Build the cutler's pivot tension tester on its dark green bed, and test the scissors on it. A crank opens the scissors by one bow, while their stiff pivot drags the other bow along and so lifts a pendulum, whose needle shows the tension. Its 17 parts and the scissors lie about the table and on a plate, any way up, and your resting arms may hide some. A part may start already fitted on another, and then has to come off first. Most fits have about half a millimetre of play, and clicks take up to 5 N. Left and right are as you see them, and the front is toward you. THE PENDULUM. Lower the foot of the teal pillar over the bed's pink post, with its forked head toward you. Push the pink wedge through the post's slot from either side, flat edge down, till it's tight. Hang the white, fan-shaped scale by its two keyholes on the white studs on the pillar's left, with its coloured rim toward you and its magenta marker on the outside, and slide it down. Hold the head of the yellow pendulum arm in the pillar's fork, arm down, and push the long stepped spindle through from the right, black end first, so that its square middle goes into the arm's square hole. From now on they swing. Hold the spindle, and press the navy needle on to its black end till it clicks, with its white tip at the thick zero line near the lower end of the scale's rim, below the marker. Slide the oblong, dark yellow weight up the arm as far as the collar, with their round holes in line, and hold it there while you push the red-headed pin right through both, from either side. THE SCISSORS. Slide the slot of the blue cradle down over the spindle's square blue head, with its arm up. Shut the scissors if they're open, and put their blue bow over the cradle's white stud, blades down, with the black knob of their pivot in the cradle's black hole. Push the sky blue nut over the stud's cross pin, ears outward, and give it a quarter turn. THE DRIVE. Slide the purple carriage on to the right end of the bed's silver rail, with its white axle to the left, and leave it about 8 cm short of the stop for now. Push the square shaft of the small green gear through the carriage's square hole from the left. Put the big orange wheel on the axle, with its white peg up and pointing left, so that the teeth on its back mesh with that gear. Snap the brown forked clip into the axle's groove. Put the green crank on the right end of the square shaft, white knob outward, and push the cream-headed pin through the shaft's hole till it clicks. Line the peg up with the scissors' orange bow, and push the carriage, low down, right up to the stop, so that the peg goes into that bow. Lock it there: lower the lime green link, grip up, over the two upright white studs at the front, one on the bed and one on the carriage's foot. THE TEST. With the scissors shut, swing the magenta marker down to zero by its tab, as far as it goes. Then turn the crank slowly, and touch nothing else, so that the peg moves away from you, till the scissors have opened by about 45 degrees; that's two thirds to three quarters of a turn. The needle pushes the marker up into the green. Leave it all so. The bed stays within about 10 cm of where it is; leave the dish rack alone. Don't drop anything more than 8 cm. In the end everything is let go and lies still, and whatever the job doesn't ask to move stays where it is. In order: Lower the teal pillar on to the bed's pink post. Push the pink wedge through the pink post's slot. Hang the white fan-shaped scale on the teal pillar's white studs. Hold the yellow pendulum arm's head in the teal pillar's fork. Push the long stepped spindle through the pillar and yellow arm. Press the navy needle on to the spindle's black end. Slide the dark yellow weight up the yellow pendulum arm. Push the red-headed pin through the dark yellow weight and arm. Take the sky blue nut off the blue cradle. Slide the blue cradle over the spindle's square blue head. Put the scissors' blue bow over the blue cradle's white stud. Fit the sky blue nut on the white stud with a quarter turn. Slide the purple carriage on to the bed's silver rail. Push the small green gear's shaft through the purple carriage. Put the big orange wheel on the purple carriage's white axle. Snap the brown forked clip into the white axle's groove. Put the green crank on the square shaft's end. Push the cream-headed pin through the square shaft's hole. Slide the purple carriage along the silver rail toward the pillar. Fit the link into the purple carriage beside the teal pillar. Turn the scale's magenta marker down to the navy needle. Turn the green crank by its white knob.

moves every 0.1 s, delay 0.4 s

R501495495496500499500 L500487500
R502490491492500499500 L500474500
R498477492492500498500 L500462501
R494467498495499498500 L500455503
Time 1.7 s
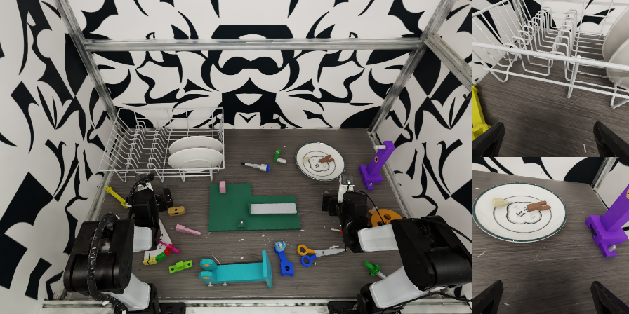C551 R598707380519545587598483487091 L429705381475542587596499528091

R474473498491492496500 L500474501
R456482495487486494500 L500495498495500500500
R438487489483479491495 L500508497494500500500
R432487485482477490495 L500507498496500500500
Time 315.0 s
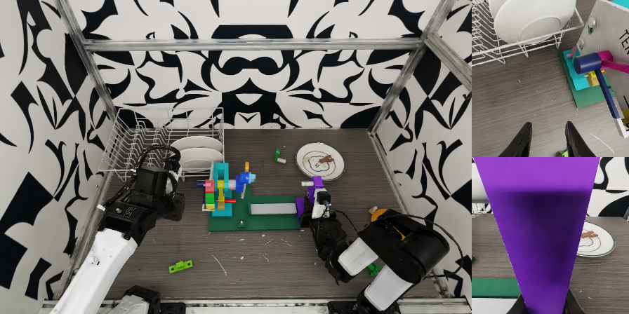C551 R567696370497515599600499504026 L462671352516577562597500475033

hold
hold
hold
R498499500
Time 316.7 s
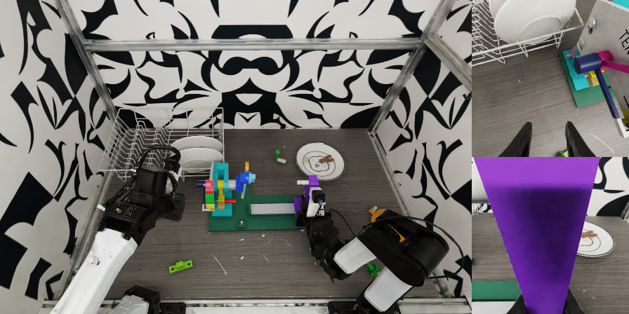C551 R564696370501516599600497499026 L462671352516577562597500475033

R479500500501495504490
R478500500501495504490
R477500500500494505490
R476500500500493505490
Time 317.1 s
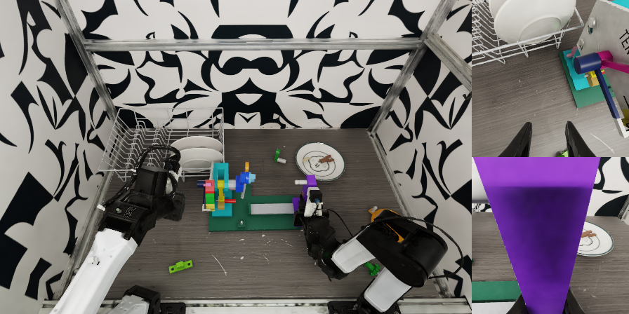C551 R562696370503517599600496498026 L462671352516577562597500475033

R500500500500500500490
hold
hold
R498500500
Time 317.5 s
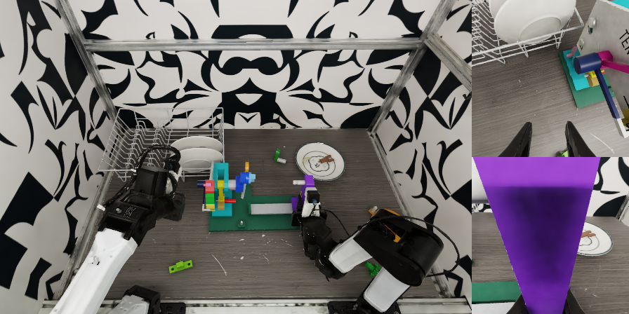C551 R562696370505516599600495496026 L462671352516577562597500475033

R497500501500494504490
R497500502501488508490
R495499501501488508490
R492499500501490506490
R500500500500500500490
R500500500500500500490
hold
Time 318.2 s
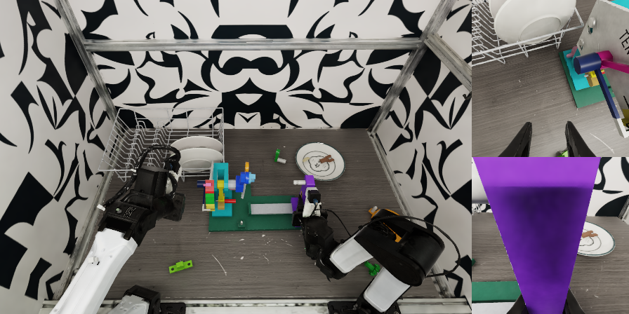C551 R562696370501516599600497499026 L462671352516577562597500475033

R502500500
R499500500
R496499500500500501490
R494499500
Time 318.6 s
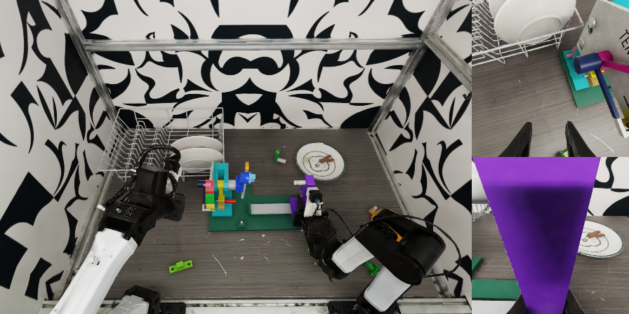C551 R561696371497516599600499503026 L462671352516577562597500475033

R492499500501500501490
R491499500
R490498500
R487498500
R485498500501498502490
R483498500501498503490
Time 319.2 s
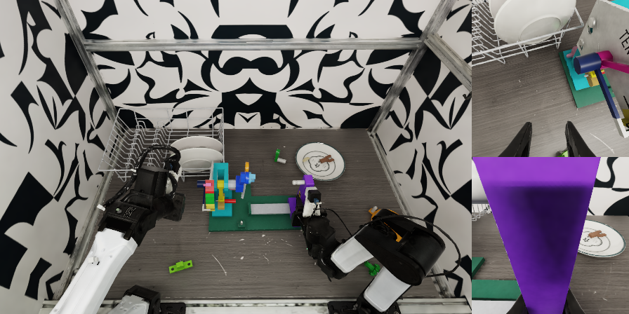C551 R560696371497517599600499503026 L462671352516577562597500475033

R482498501501497503490
R479498501501497504490
R477498501501496504490
R475498501501496505490
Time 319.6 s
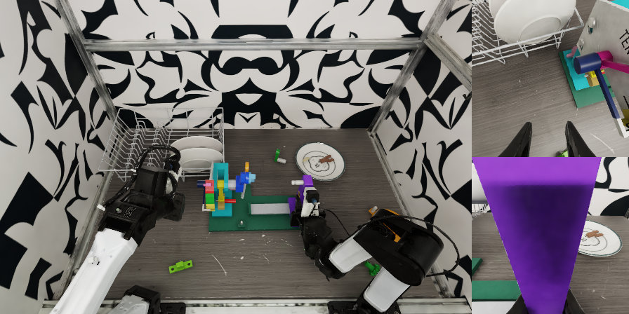C551 R560696370500517599600498500026 L462671352516577562597500475033

R500500500500500500490
hold
hold
hold
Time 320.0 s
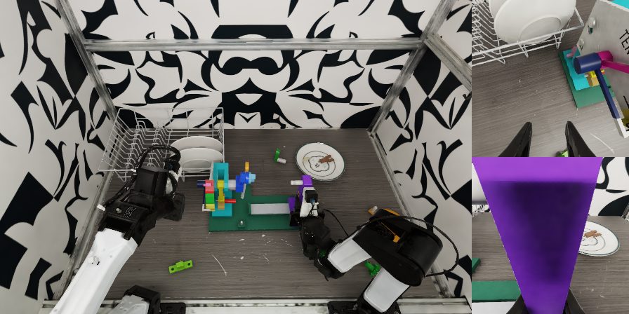C551 R559696370502517599600496498026 L462671352516577562597500475033

R495498500501496503490
R490496500501492506490
R487495500502489508490
R484494500502487509490
R482493500502488509490
R485493499502492507490
R485493499503494507490
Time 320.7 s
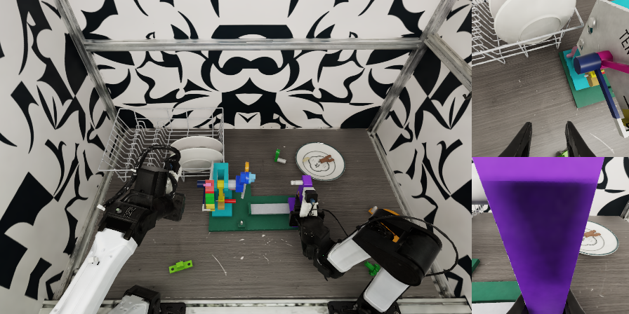C551 R559696370502517599600497498026 L462671352516577562597500475033

R483493499502494507490
R481493499502494507490
R478493499502494507490
R477493499502494506490
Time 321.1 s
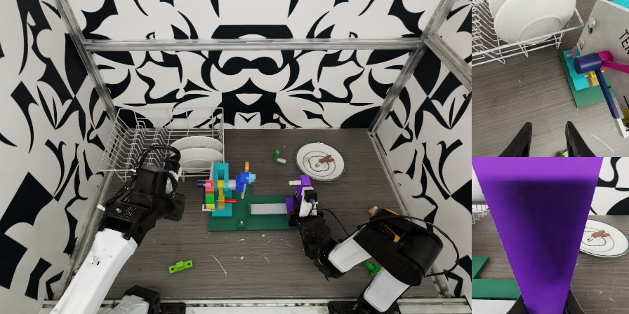C551 R557696370496517598600500504026 L462671352516577562597500475033

R475492499503494506490
R474492499503494506490
R473493499503494507490
R473492499503494507490
R473492499503494507490
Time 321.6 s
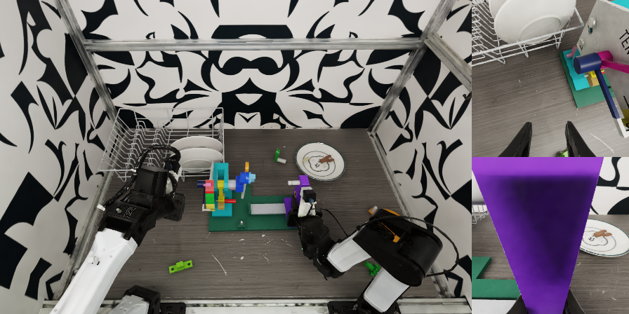C551 R556696370496518598600500504026 L462671352516577562597500475033

R473492499502494507490
R472492499502494507490
R472492499502494507490
R472492499503494507490
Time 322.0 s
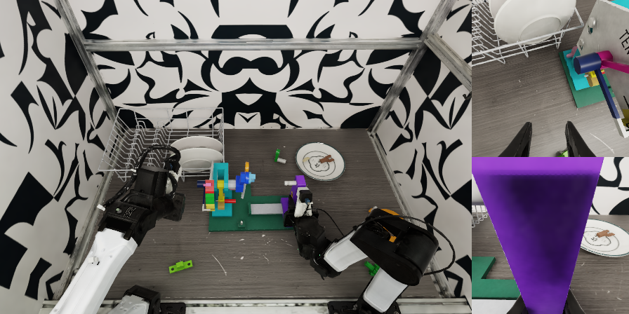C551 R553696370496517598600500504026 L462671352516577562597500475033

R472492499503494507490
R471492499503494507490
R475492499503494507490
R477493499502495506490
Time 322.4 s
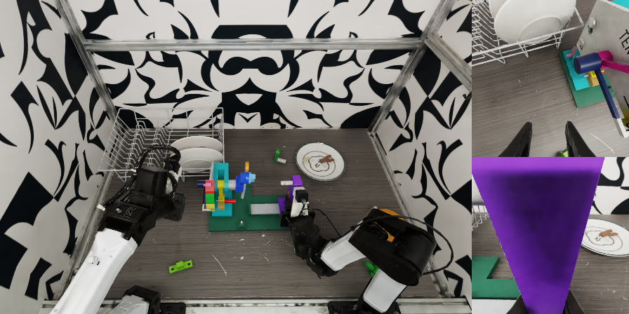C551 R550696370497518598600500504026 L462671352516577562597500475033

R480494499502496505490
R483496499502497504490
R488497499502498503490
R492498499502499502490
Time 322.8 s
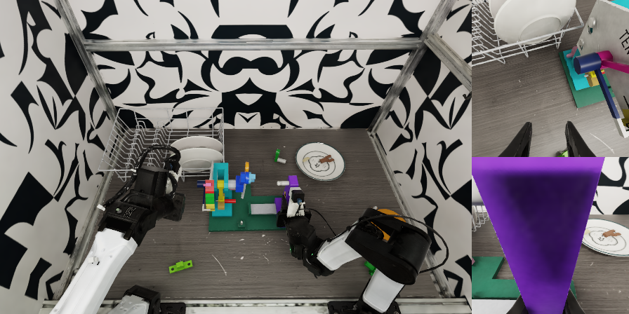C551 R548696370497518598600500503026 L462671352516577562597500475033

R492498499
R492498499
R492498499
R491498499
